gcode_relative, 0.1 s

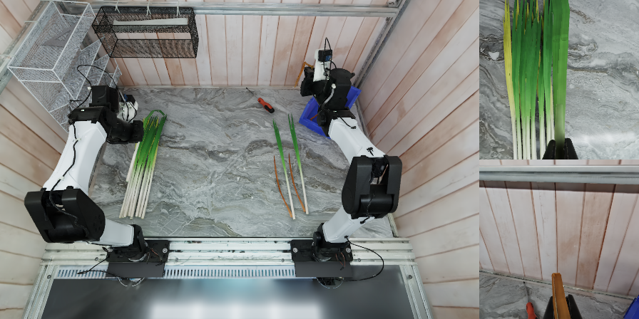R 529 -262 305, 97 22 -13, 22 -98 -2, 4. L 340 307 191, 41 -11 -90, -4 -99 10, 8. Camera -140 -26 895, 48 -1 -88, 0 -100 1

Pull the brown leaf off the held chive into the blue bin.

T1 G91 G1 X11.4 Y-26.0 Z-0.9 A-0.2 B1.4 C-3.1 S4.2
T2 G91 G1 X-11.1 Y2.6 Z-22.8 A-0.1 B0.0 C-0.3 S5.4
